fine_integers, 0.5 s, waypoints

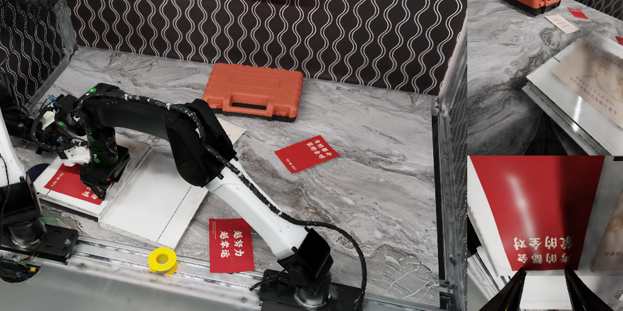R 147 181 62, 0 8 -100, 99 -13 -1, 56. L 293 344 24, 33 -75 -57, -84 -51 19, 0. Camera -569 -286 938, 70 17 -70, 23 -97 0
14717,18067,6191,-23138,-20338,-809,5640,29312,34414,2411,21066,-10499,9494,0

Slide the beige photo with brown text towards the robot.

14739,18775,6319,-23033,-20315,-946,5612,29350,34443,2397,21073,-10522,9514,0
